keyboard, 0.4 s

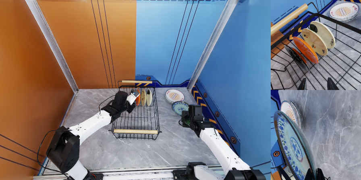R 344 691 431, 9 72 69, -7 69 -72, 5. L -5 626 508, 48 50 72, 71 26 -65, 30. Camera 852, 1 71 70, 100 -1 0

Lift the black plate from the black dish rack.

R> d42 f69 w6 e1 x5 L> d3 f45 w62 k13 q19 l9
